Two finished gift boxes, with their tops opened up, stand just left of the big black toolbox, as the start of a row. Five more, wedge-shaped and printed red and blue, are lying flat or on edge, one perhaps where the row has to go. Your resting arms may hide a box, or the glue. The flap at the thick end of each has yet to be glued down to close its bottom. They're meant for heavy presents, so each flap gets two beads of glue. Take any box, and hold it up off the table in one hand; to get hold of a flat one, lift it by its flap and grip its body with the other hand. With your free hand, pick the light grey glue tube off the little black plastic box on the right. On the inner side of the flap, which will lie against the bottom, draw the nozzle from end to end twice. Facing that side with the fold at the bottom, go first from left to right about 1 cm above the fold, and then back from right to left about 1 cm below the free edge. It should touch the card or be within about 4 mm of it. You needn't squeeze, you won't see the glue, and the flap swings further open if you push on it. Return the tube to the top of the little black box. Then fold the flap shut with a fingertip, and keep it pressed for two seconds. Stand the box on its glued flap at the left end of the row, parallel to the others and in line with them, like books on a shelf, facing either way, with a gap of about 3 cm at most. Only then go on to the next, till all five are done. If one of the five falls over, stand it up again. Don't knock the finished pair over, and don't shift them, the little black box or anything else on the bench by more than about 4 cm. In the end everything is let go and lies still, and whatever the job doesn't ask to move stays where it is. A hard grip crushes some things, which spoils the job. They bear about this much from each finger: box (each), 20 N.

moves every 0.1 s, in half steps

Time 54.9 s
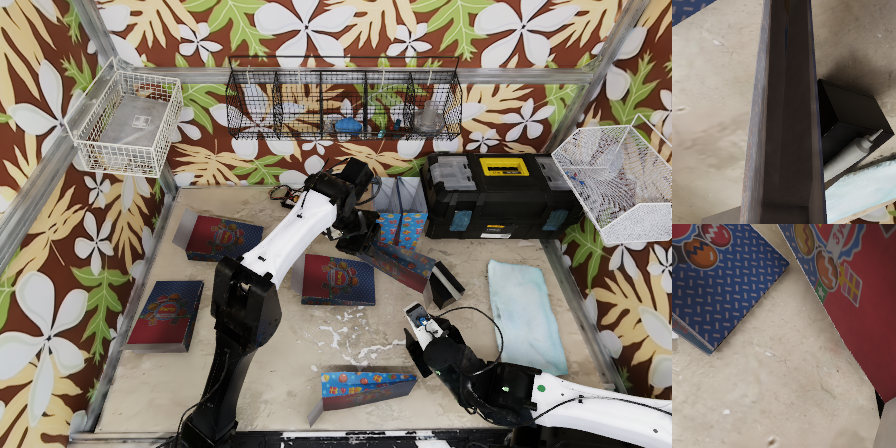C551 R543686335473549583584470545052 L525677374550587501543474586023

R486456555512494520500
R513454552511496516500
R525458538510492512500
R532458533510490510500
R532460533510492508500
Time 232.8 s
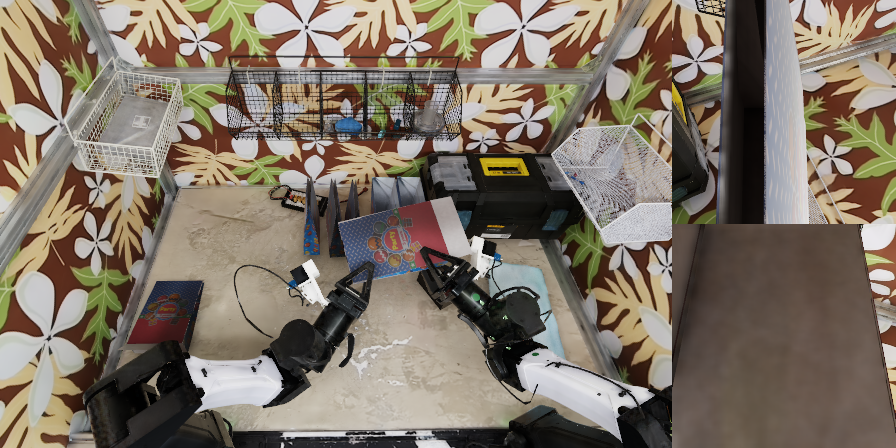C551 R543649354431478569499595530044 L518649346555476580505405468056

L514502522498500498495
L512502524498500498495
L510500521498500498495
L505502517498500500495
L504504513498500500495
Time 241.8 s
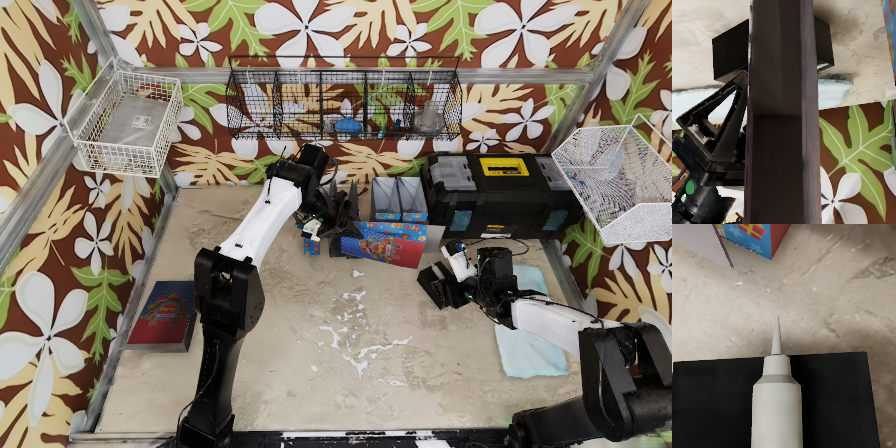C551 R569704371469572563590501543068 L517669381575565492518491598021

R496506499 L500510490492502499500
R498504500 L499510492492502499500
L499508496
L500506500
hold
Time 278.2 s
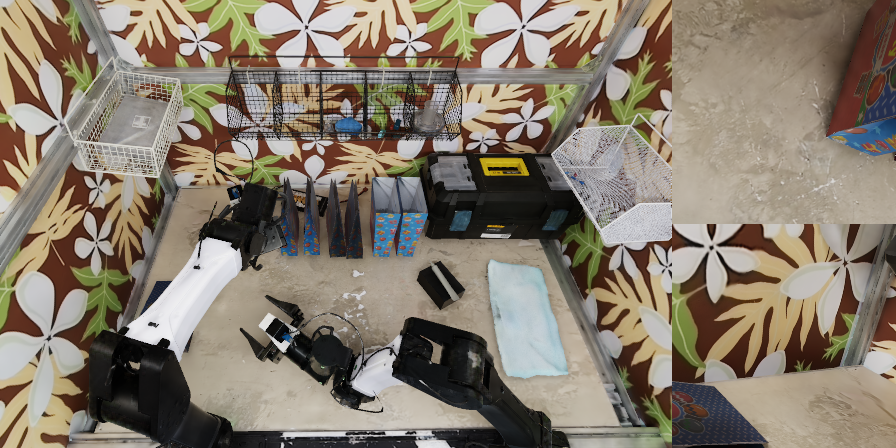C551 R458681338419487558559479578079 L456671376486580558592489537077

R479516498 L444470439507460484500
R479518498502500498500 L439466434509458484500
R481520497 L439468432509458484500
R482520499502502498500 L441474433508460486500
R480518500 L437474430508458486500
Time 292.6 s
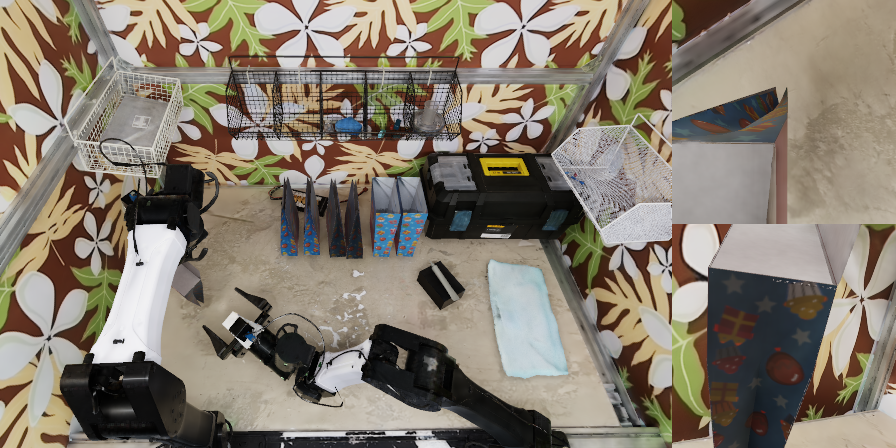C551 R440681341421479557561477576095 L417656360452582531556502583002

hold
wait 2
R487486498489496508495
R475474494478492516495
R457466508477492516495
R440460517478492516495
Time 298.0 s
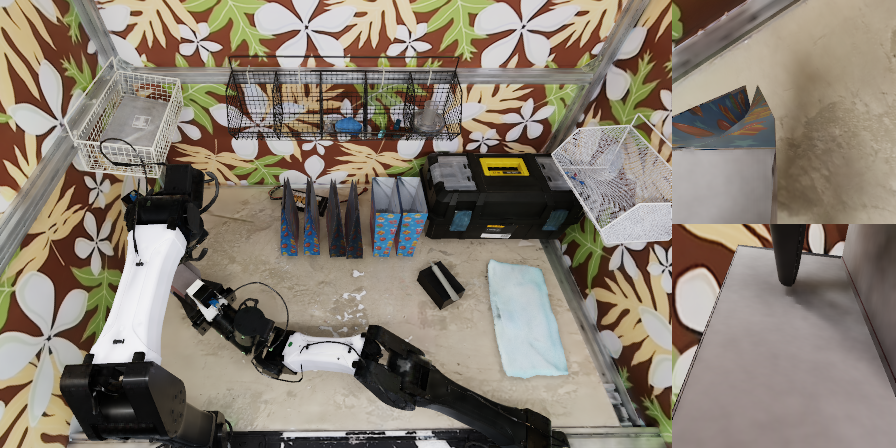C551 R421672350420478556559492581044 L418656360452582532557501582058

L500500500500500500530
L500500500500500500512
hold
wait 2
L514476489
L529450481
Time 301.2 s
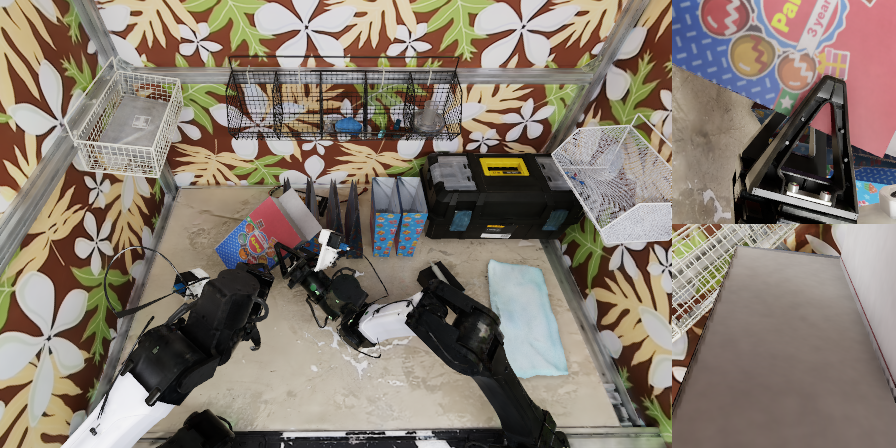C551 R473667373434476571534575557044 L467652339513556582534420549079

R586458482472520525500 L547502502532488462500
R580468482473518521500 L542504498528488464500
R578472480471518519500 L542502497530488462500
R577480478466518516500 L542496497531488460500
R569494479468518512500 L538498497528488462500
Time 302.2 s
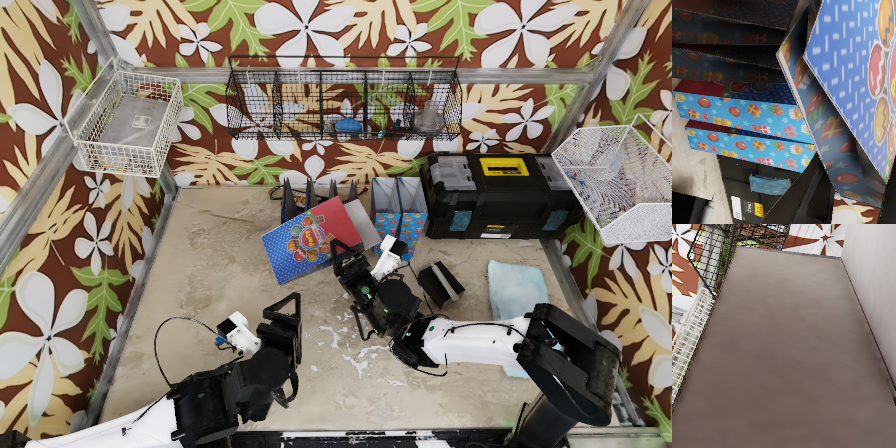C551 R503656364451495587525595519044 L484662331529523593501403523079

R566520492463512498500 L521480492524492461500
R546522496471510497500 L513480496517492469500
R541528501475510494500 L508476499514492475500
R537530502477508494500 L508480499513494479500
R537524502479508494500 L508492497510496486500
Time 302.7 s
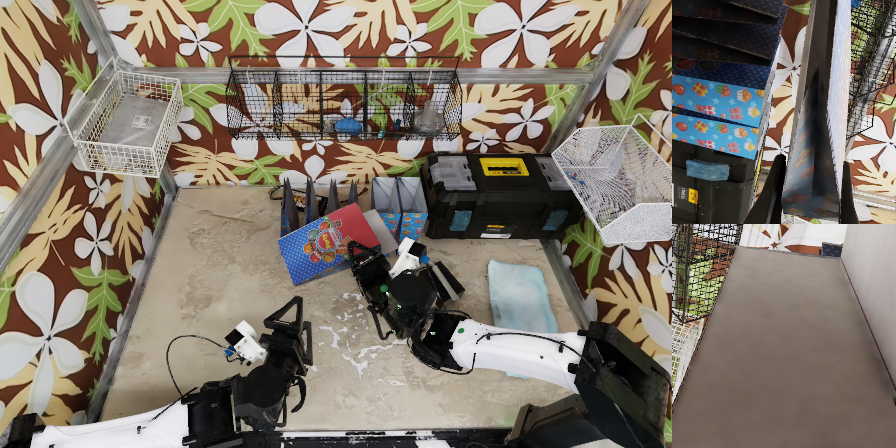C551 R512656362454509589524597503044 L487660330529510595485402515079

R535512502481506497500 L508496497508498490500
R527510501486504499500 L508494497506498491500
R523510502487504498500 L508494497507498493500
R520508500487504498500 L508498497507498493500
R518506499487502498500 L506500497507500495500
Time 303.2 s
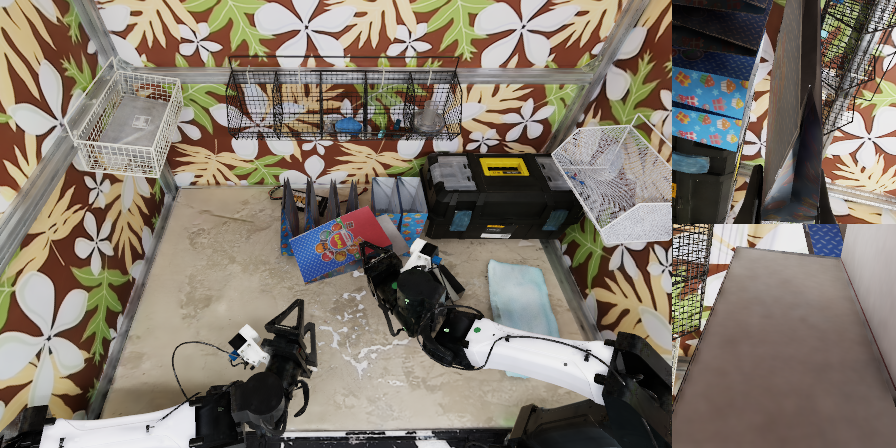C551 R517657362457517589524597494044 L488660329529505595480403511079

R516502501489502498500 L506498497505500495500
R511498502494502499500 L504496499
R505498503 L504496499
R501494504
R499490504 L504502499
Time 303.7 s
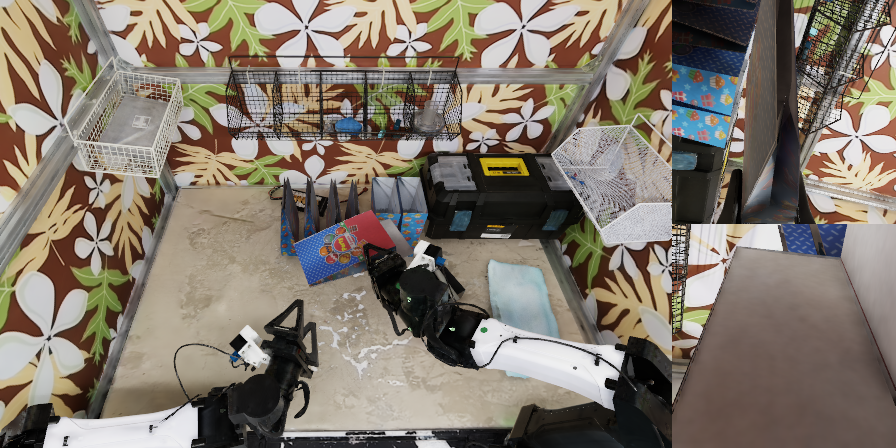C551 R519658361457521588525596489044 L488660328529502596477403509079

R499488504 L504504499
R499486504
R499486504
R499486504
R499488504
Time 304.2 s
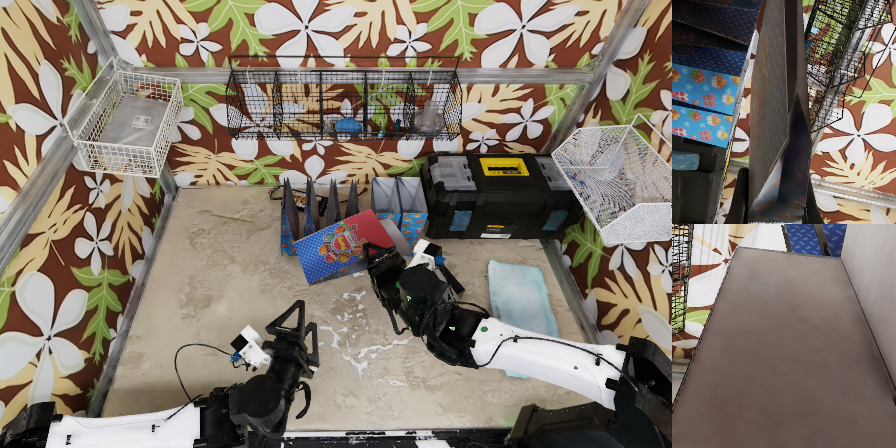C551 R518657361457520588525596490044 L488660328529502596478403509079

R501494504
hold
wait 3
L507492529495502507495
L516484556492504514495
L526474577487506517495
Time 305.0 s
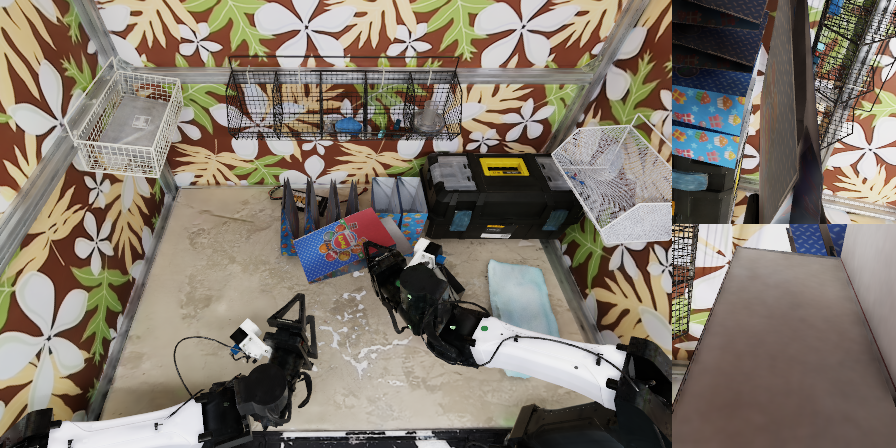C551 R519657362458520588524596490044 L488660334526506597483402510075

L532474551490512510495
L539488546492516503495
L535502547494514501495
L531494557497510496495
L528478542503508491495
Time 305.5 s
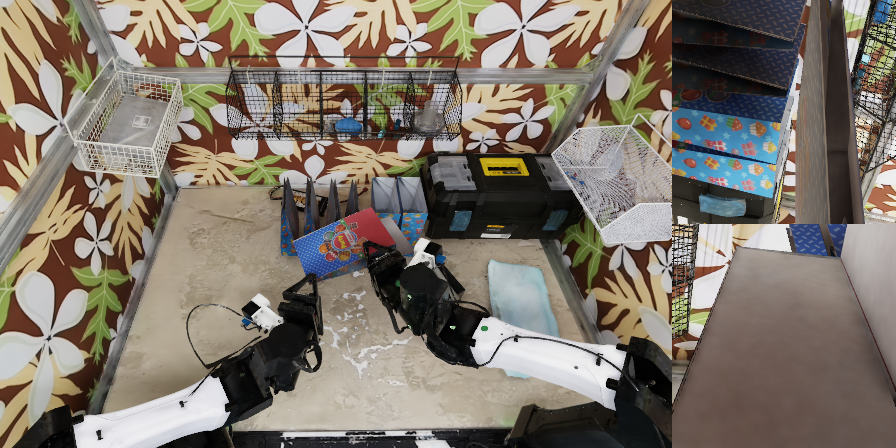C551 R519657362458520588525596490044 L492664345527516595492402519066

L528466532506510487495
L524456530510508486495
L520460535508506488495
L520464531506504491495
L517464527506504489495
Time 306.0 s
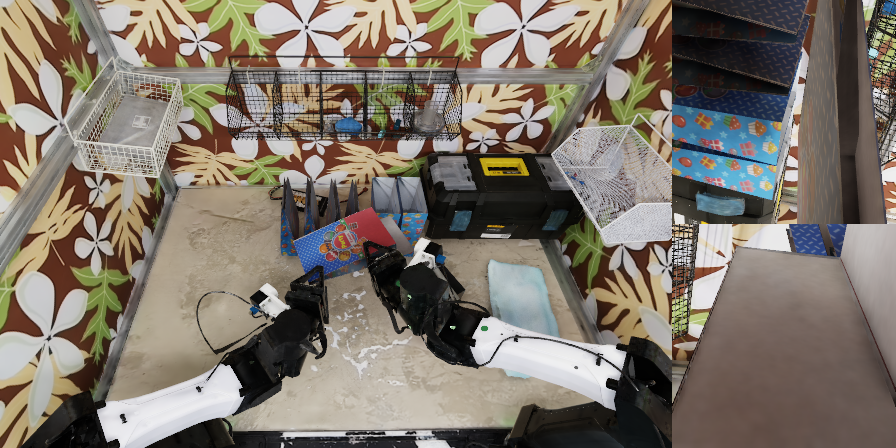C551 R519657362458520588525596490044 L495664350529516594491402519057

L516464523506504491495
L512468524506504491495
L512470524506502491495
L512470524507502493495
L511472518507504493495
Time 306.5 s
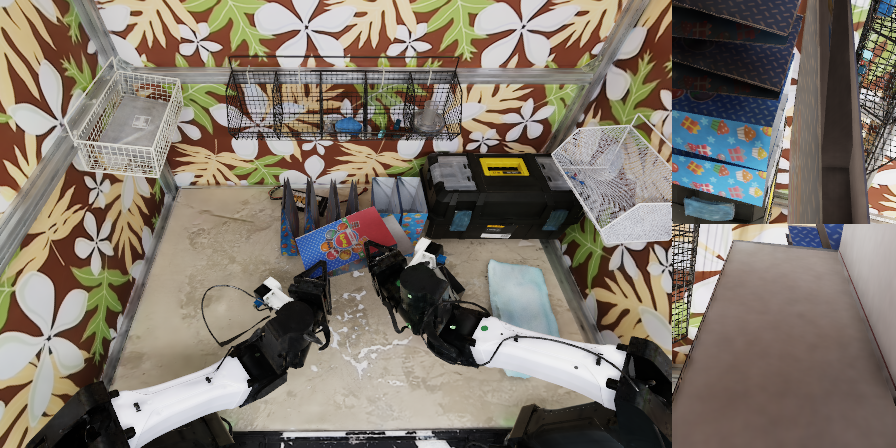C551 R519657362459520589525596490044 L496663354529514595489402518048

R498500498 L510472512505504493495
R495500497 L507474507505504493495
R496500499 L507474507505502495495
R498502498 L505474507505502495495
R498500498500498500507 L505474507505502495495
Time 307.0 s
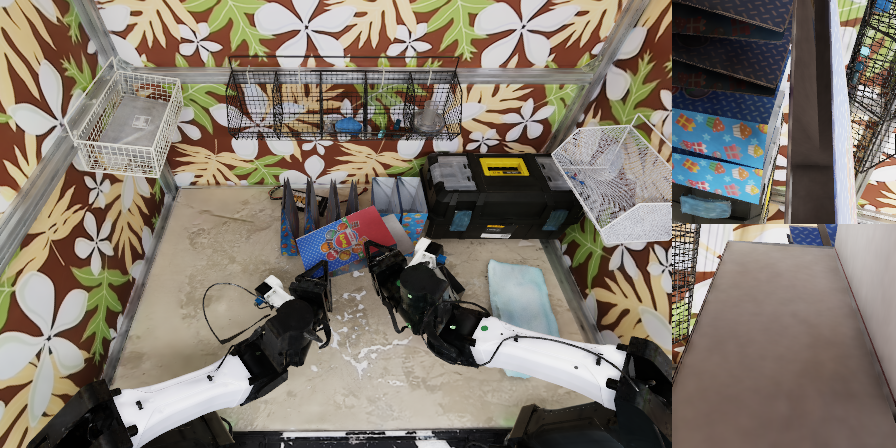C551 R519657362459520589525596490043 L497662354530514594489402518039

L505476507503502495495
L503482506503502495495
L500492502502500498495
L500500500500500500495
L500502500500500500495
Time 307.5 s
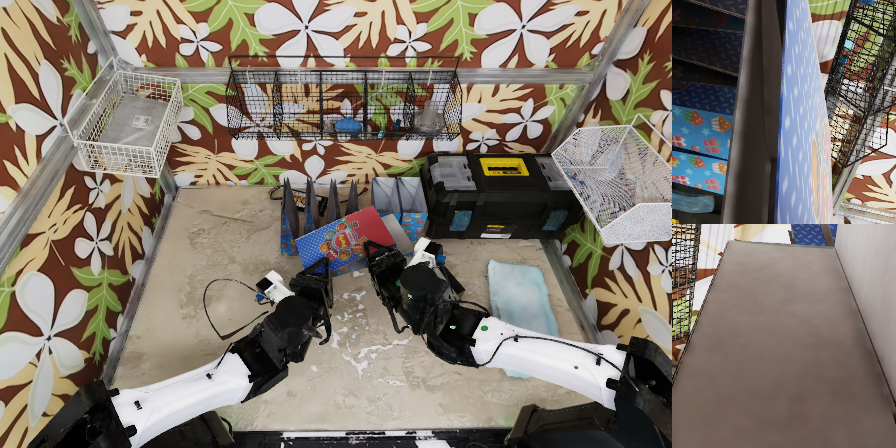C551 R519657362458520589525596490043 L497660355531511594487402516031

L500502500500500500495
L500502500500500500495
hold
hold
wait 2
L498502498500500500495
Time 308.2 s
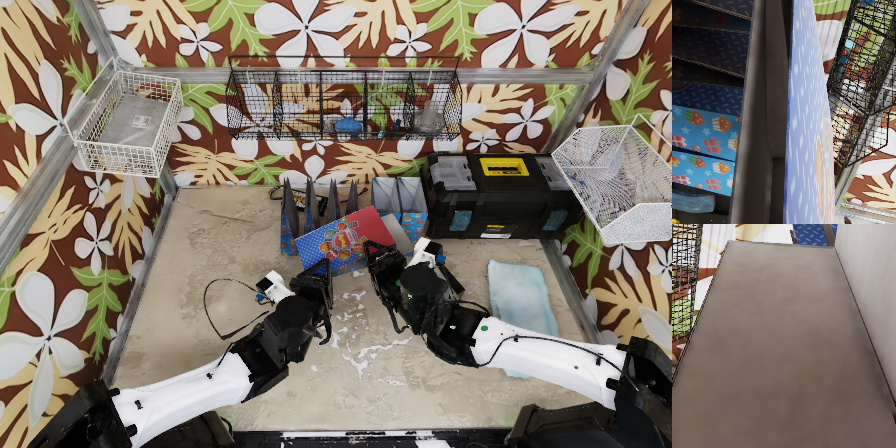C551 R519656362458519589524597491043 L497660355531511594487402516024

L498500498500500500495
R502504500 L500502498500500500494
R502504500 L498502500500500500495
R500504500 L498502500500500500495
R500504498 L498502498500500500507
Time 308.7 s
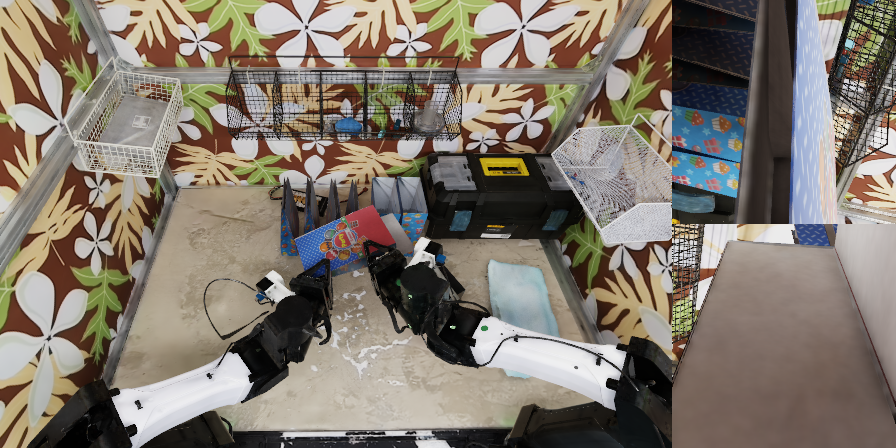C551 R519656362458519589524597491043 L497660355531511594487402516022

R500504498 L500502498
R502504500
R502504500
R502504500
R500504500
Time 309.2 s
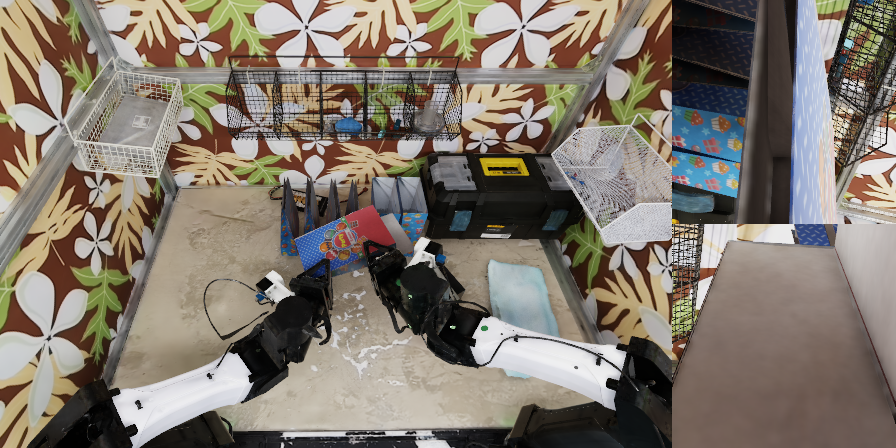C551 R519656362457519588524597491043 L497660355531511594487402516022

R502504500
R502504500
R502504500
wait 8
R500502500500500500526
R500502500500500500526
R500500500500500502514
hold
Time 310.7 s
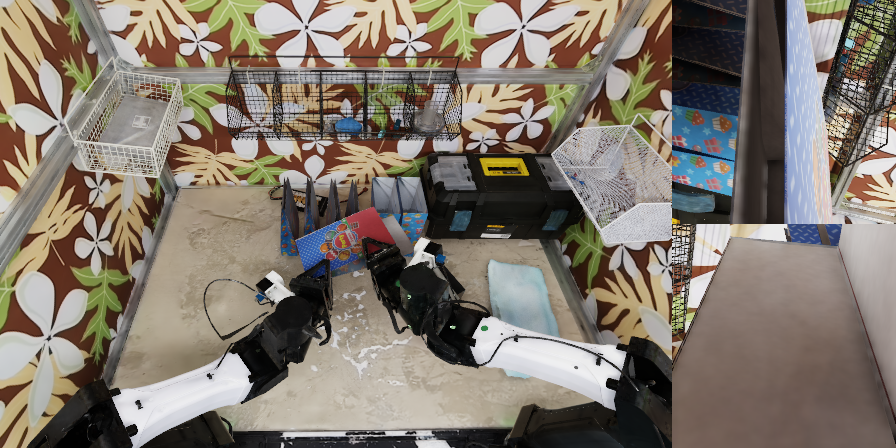C551 R519657362458521588526596490068 L497660355531511594487402516022

hold
R500494500
R512488474
R523482447
R528480450
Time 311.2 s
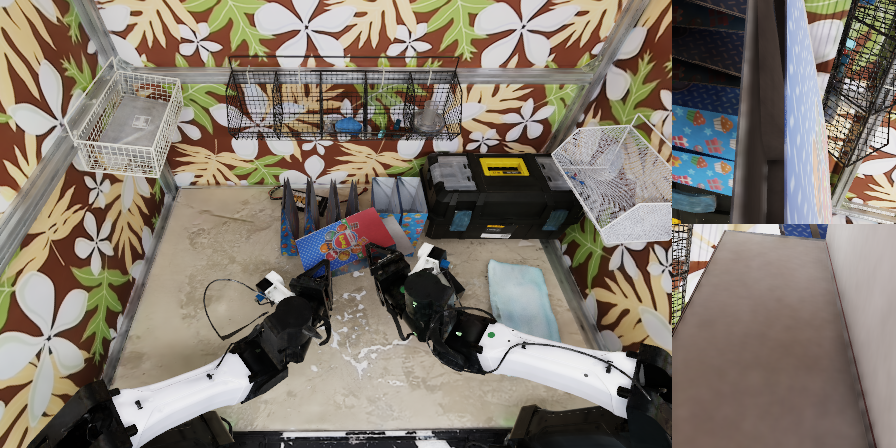C551 R521657357456520588526596491068 L497660355531511594487402516022

R533476443500502502500 L500500502496500501500
R538486442499504496500 L500502502494502501500
R532502454497504492500
R537512471498500480500 L505500503487508506500
R541526489498494466500 L505502507478514512500
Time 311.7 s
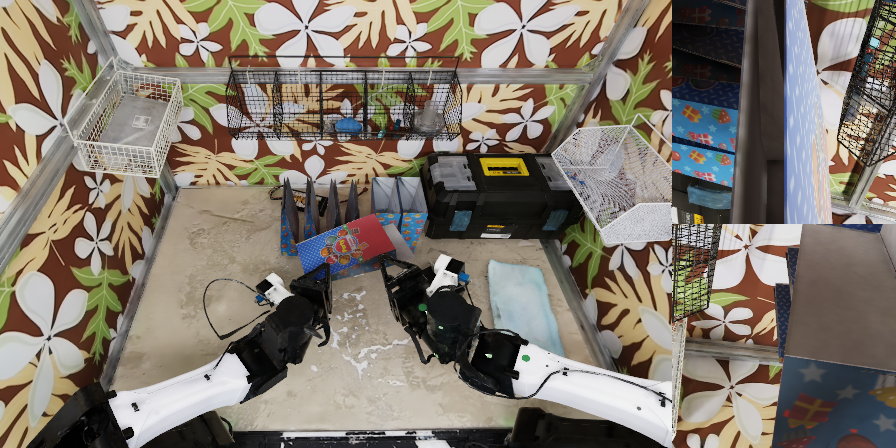C551 R526652348455519587527596493068 L497662354533518593491403522022

R550540493498486454500 L506502509468520516500
R552540497499480447500 L509510506463524519500
R551548501500476445500 L511526502459528522500
R547556502500472443500 L513538496457532522500
R548564508498470441500 L513544496455534522500
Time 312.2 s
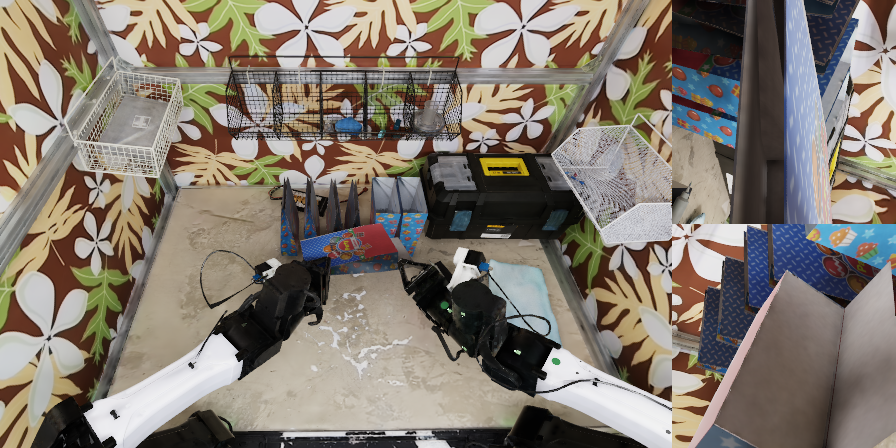C551 R538658350456531584554584497068 L498662357542539582503409541022

R546564510498468443500 L515546495457538522500
R547562514498466445500 L515542493459540522500
R546564516498464445500 L515538491461542519500
R544564519499462447500 L515532491462544517500
R541566523499462449500 L515530491462544515500
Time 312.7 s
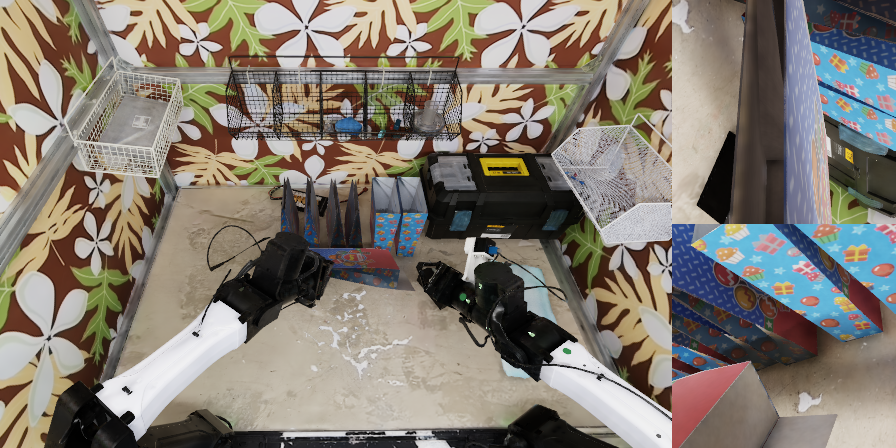C551 R552669357459546579578563504068 L499667358552561560522423560022

R519552513500468464500 L512524490473534511500
R517550513500468464500 L512524488473536509500
R524550520501468461500 L510524488473538509500
R522540518501476469500 L508516497479530506500
R527542524502476467500 L507516495478534504500
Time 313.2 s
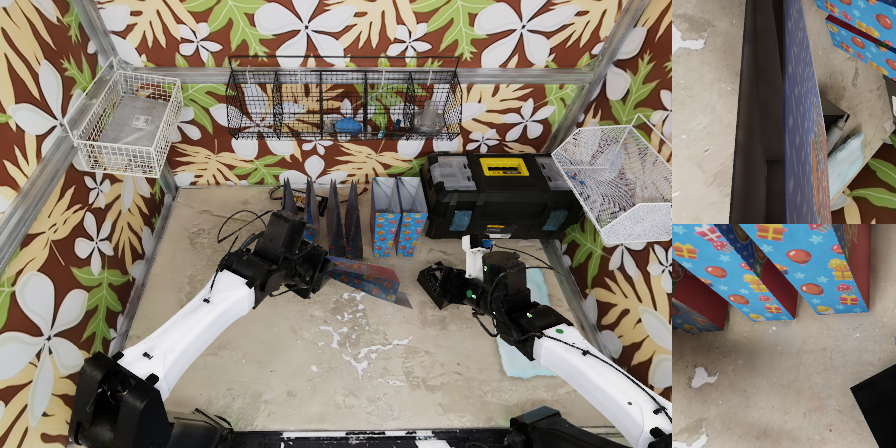C551 R560680361461557572589543514068 L500671357558571539537434566022

R525540528506472464500 L508520490474538505500
R531552535505470459500 L509520496470544503500
R536552542506470454500 L509522494468546502500
R526542542510468454500 L508526486465548498500
R520530545515468457500 L507524481467546496500
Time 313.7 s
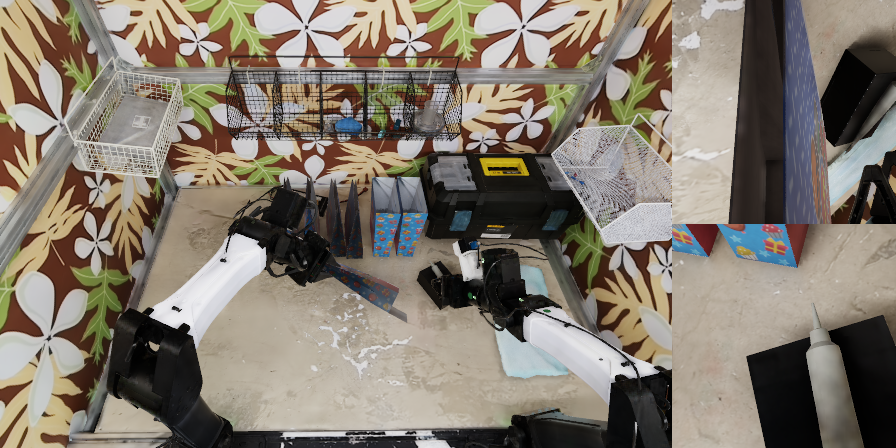C551 R567695365468570563594519527068 L502673359563577513553446565022

R511510539517474469500 L504518479473536495500
R510508535516482475500 L502516477475534494500
R508506533515488481500 L502514479477532494500
R506512531511490484500 L502512487476530492500
R505510526508494488500 L500514488481522493500
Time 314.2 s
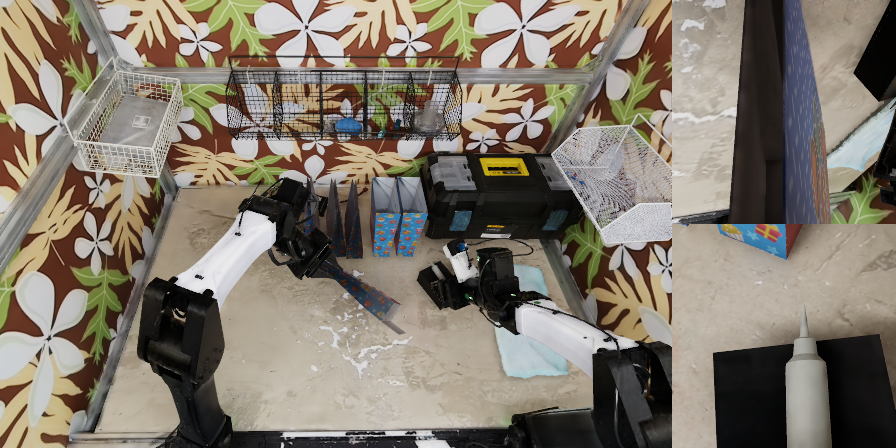C551 R568700368470572562592504539068 L503676359565575492563452561022

R504510522507498493500 L499512486481520493500
R504508520508500497500 L499508484481518495500
R503512516 L501506492482516493500
R502518512 L501510492482516493500
R502520510 L498512490481514493500
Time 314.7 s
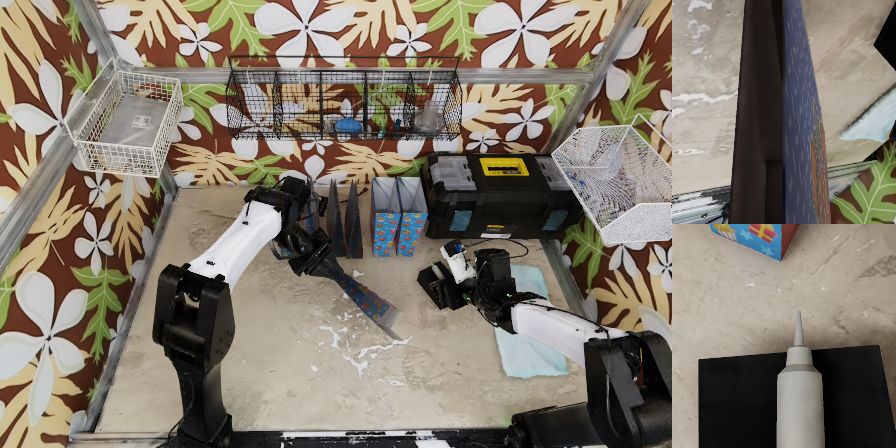C551 R568703369471571564591501540068 L504677358566573482568453557022

R502520512 L498510490481514493500
R502514512 L498508490483510495500
R502506510 L498506490485508497500
R501502508 L498504490487504496500
R503502508 L499504492487502496500
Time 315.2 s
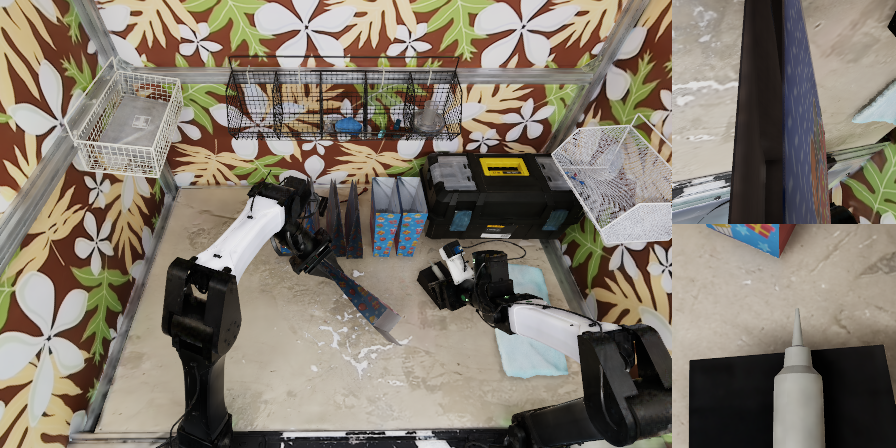C551 R568704370471571564591501540068 L504677358566571476570454555022

R503502506 L499506494487500498500
R503504506 L497508494489500498500
R503504504 L497506496491500497500
R503504504 L497504496494500499500
L500500498
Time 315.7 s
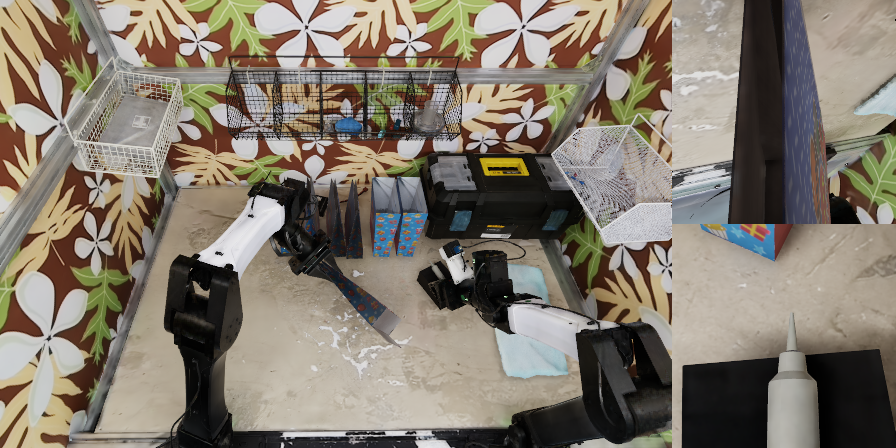C551 R568705371471571565592501540068 L503678357566570472570456557022

hold
hold
hold
hold
hold
R500500500500500500460
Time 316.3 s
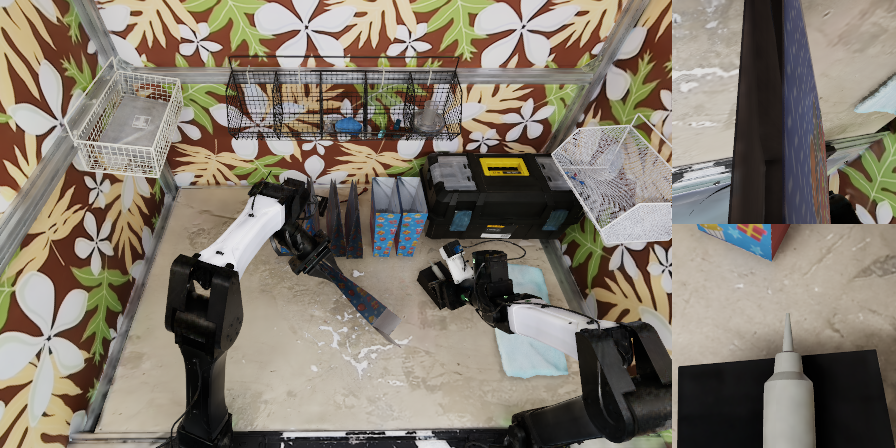C551 R568705371472571565592500540058 L503678357566569472570456557022

R500500500500500500460
R500500500500500500463
R500500500500500500482
R500500500500500500491
R498500500500500500495
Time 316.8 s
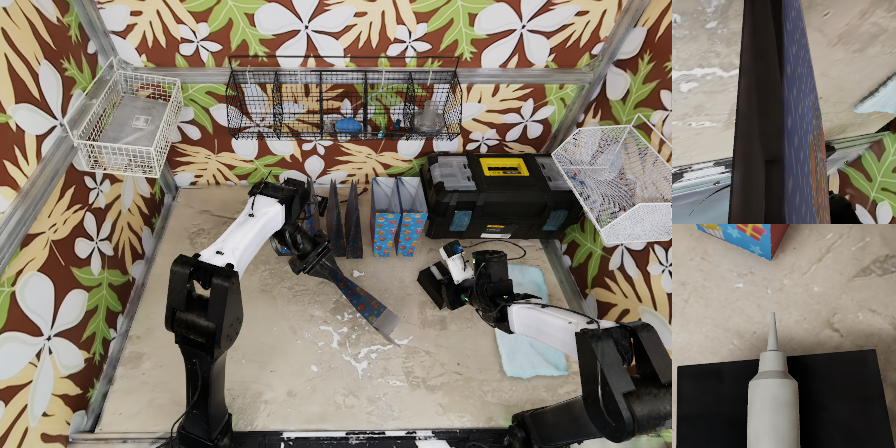C551 R568705371472571565592500540017 L503678357567569472570456557022

R500498500500500500495
R498498500500500500495
R498480500500500500505
R498460500
R497440492504492497500
R494420487509484496500
R489422472517472495500
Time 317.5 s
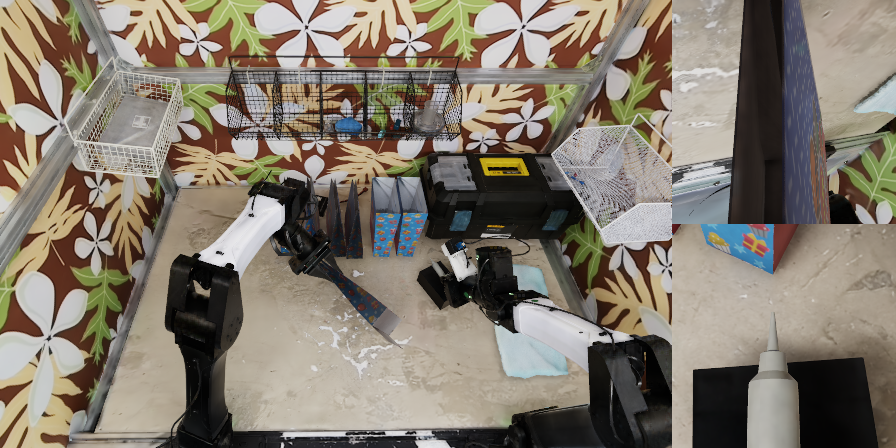C551 R569698370471570566591498542017 L503678357567569472570456557022

R484434454521460492500
R478454433521452490500
R475476415520448488500
R469492404518446487500
R466496400520444486500
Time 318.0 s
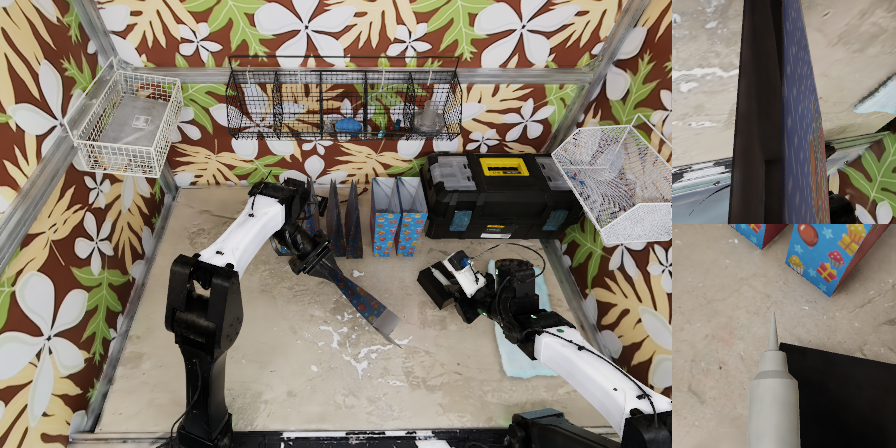C551 R566690358459562567577484561017 L503678357567569472570456557022

R472496426515456491500
R469496426515456491500
R467500419515456491500
R470504426511462494500
R467502420513460494500
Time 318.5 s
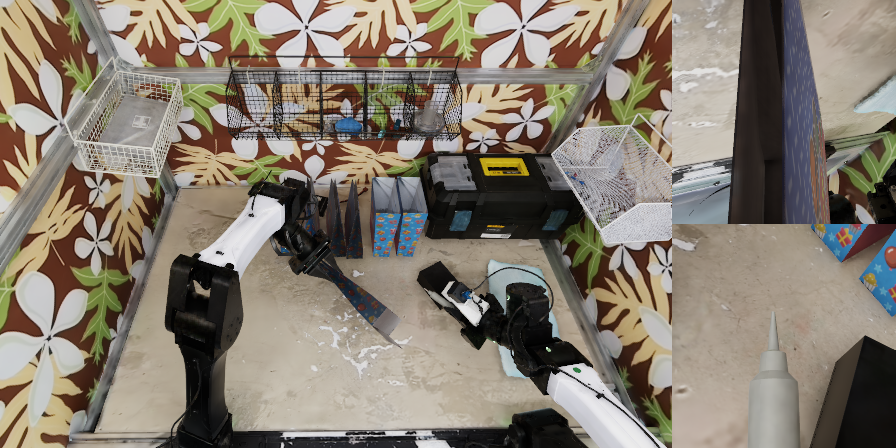C551 R563689345449557565562472573017 L503678357567569472570456557022

R460504414515454491500
R464506425511460494500
R462502422511458492500
R460500426511458492500
R463504431507464493500
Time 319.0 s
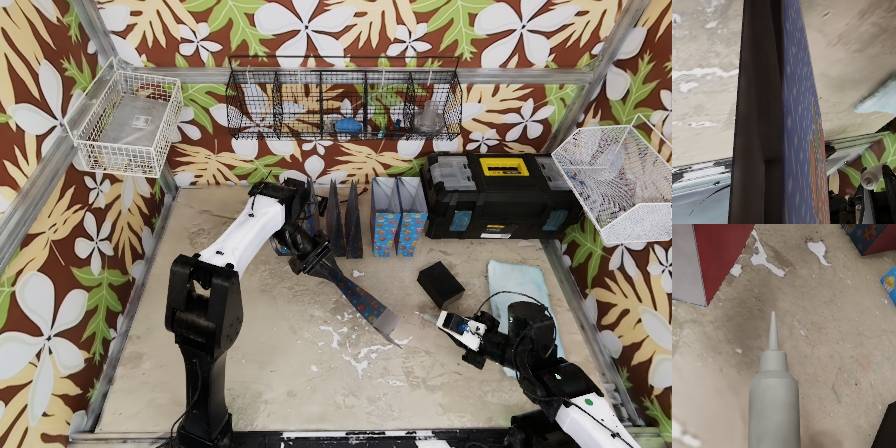C551 R557688333439553559542460581017 L503678357567569472570456557022

R466500437507466493500
R468496447507470493500
R471496452505472493500
R477492461507476495500
R487492474507484495500
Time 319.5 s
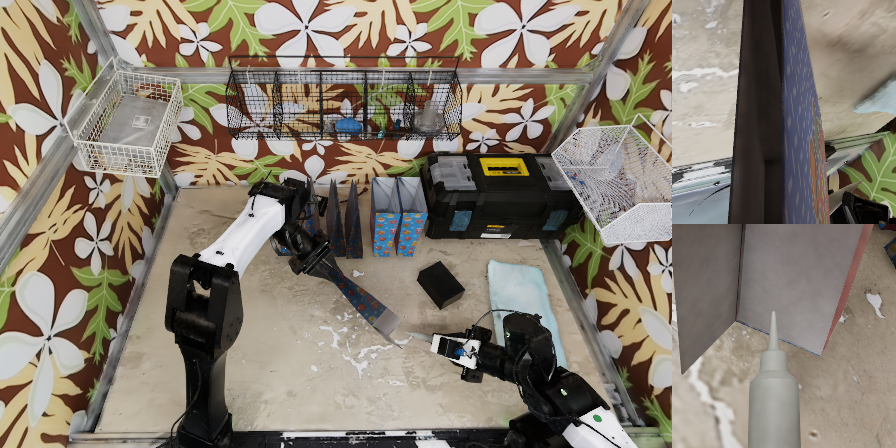C551 R552687325431552551527454584017 L503678357567569472570456557022

R480482477506482497500
R472472479504480497500
R477472484504484499500
R486474490504490499500
R495482495
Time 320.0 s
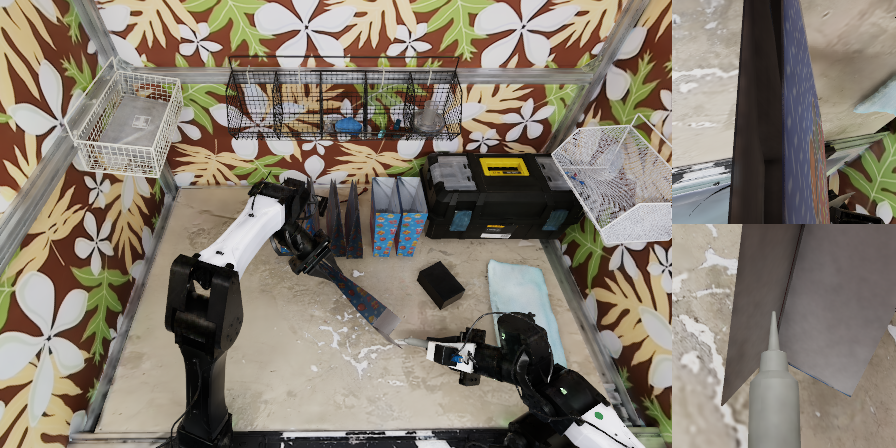C551 R548685323428553545519452586017 L503678357567569472570456557022

R497484494
R495484497
R497484496
R497484496
R497490496
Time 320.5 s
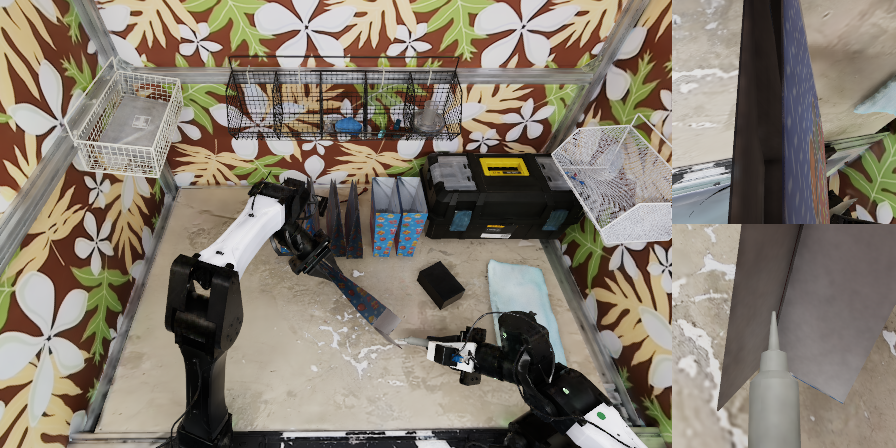C551 R548684322428552545518451585017 L503678357566569472570456557022

R497496496
hold
hold
hold
R501506506487498498500
R502512512475498496500
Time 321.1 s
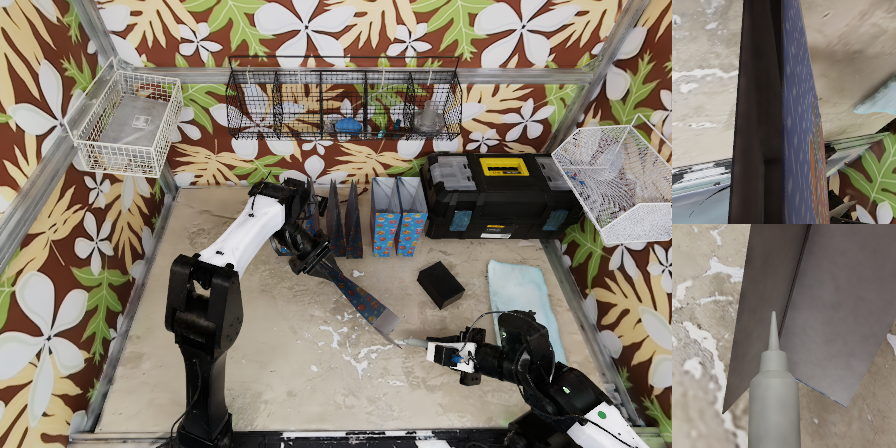C551 R548684323428554544517453587017 L503678357566569472570456557022

R501520516464496492500
R501526516460496491500
R502528512460496491500
R504526509460496491500
R503526508460496491500
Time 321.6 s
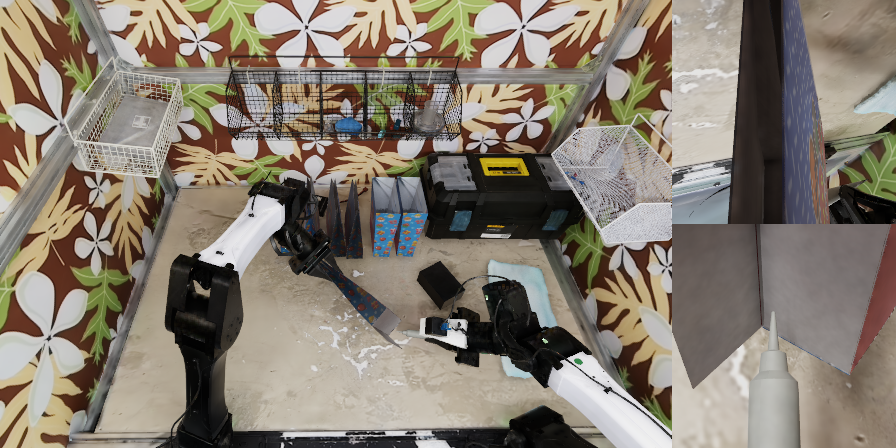C551 R549688329434569529516475595017 L503678357566569472570456557022

R503528508458496491500
R492524489466490494500
R481520473475484498500
R475518464482482499500
R474516466484484501500
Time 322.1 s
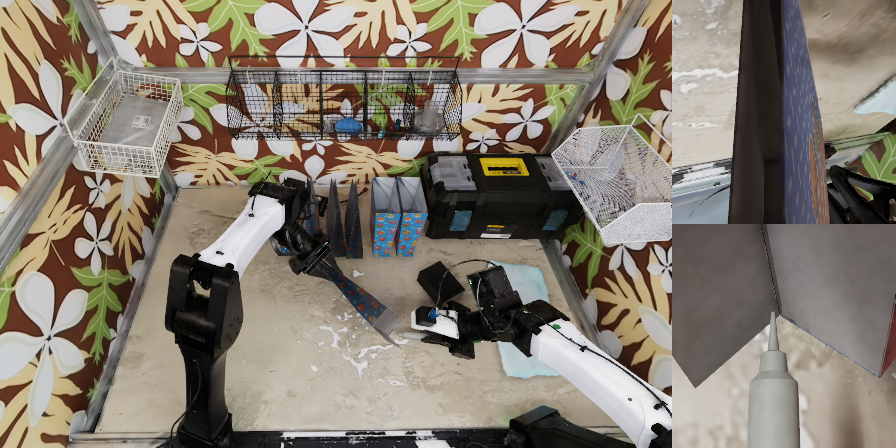C551 R547692329437576515509488599016 L503678357566569472570456557022

R479514475486488501500
R485510482488490502500
R487498484492492503500
R487488484499492506500
R484474480503490508500
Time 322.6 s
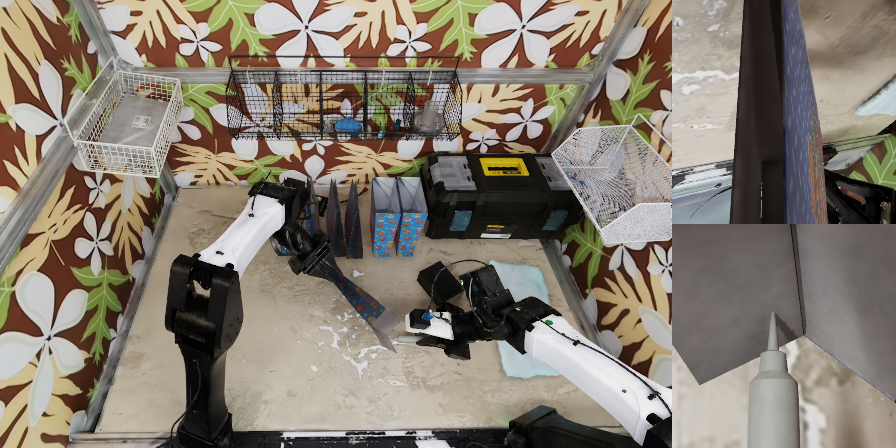C551 R545692328437577512505489599016 L503678357566570472570456557022

R480466481508490511500
R478458482510488510500
R478460482508488511500
R477460484508488511500
R478462482508488511500
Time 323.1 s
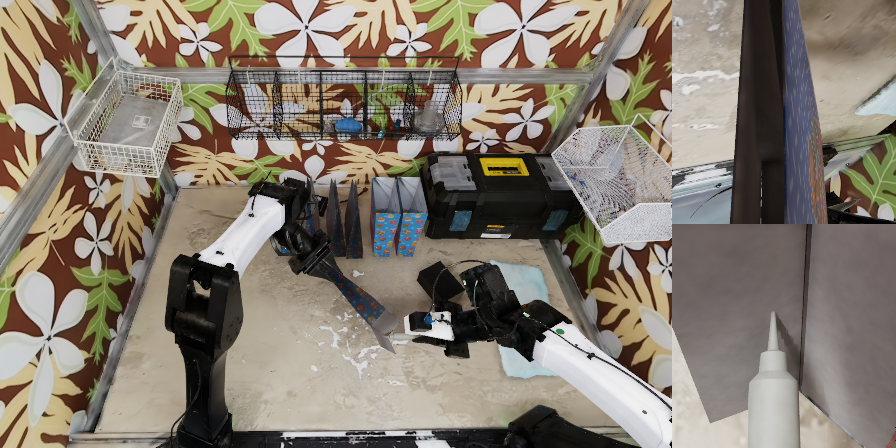C551 R541684326432572515500479598016 L503678357566570472570456557022

R478462480508488511500
R478460482508488511500
R477458484506488511500
R477458484506488511500
R477460484506488509500
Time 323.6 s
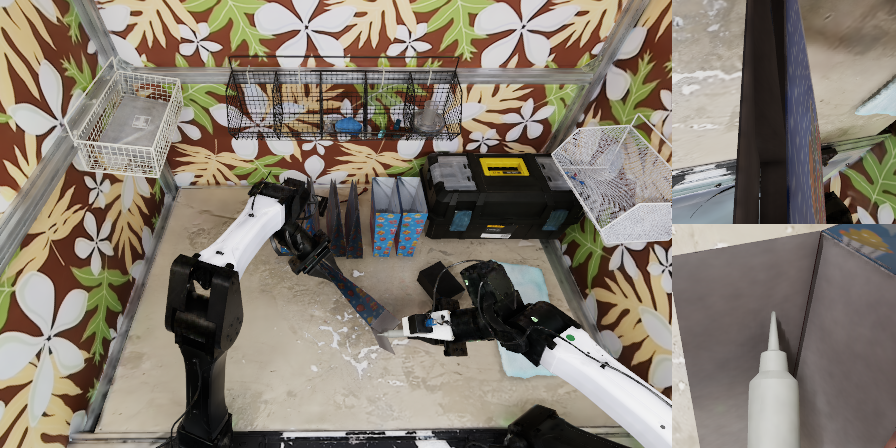C551 R537676325428567517495471596016 L503678357566570472570456557022

R478460482506488509500
R481466483504488509500
R485472486503490508500
R506488487503498506500
R522498488505506503500
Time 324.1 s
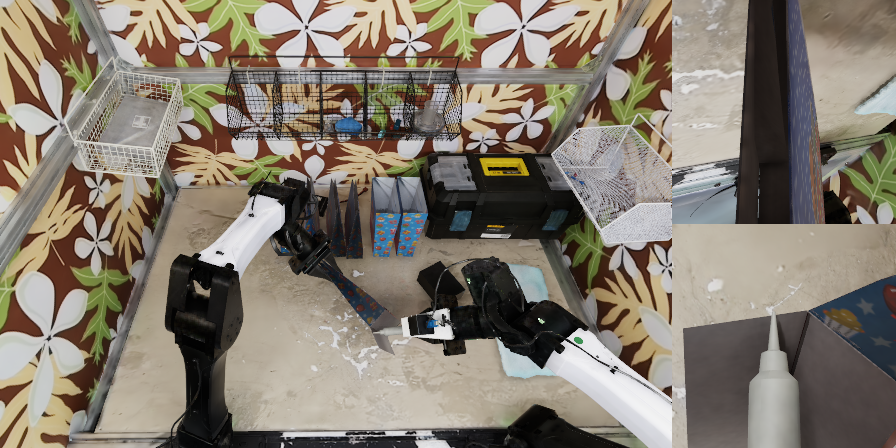C551 R535670324424563518493465593016 L503678357566570472570456557022

R527504489505508503500
R527516483502506502500
R523524484500504500500
R519524482500504500500
R517520481
